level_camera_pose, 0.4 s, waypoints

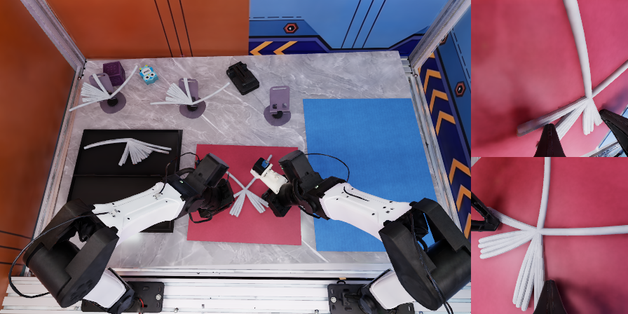R 66 844 240, -53 83 16, 60 24 76, 0. L -39 841 227, 42 90 13, 83 -44 34, 0. Camera 863, -2 92 40, 100 2 0
R516711310447583516560524576000 L490710307542590513583456534000

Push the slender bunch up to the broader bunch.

R510710303448584515561524576000 L489711307540591513584458536000
